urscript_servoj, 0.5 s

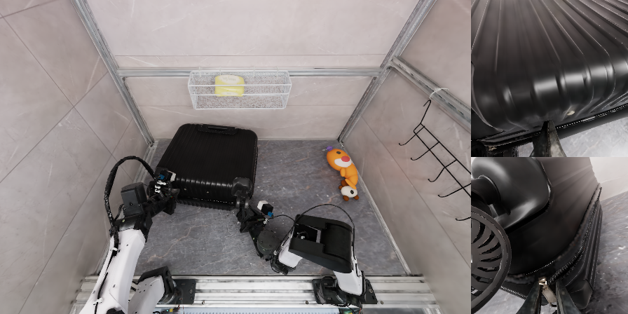R joints 67 121 31 88 46 31, 271 24 103, 93 36 -4, 30 -82 -49, 16. L joints 15 56 33 -17 33 24, 302 293 175, 76 -35 -54, -41 -91 1, 0. Camera -48 63 802, 64 0 -77, 0 -100 0
servoj([1.1657, 2.1171, 0.5448, 1.5272, 0.7949, 0.5405]) # right
rq_move(211) # right
servoj([0.2695, 0.9762, 0.5768, -0.2959, 0.5692, 0.4235]) # left
rq_move(255) # left

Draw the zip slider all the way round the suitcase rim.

servoj([0.9653, 2.0098, 0.3975, 1.5132, 0.2459, 0.5070]) # right
rq_move(213) # right
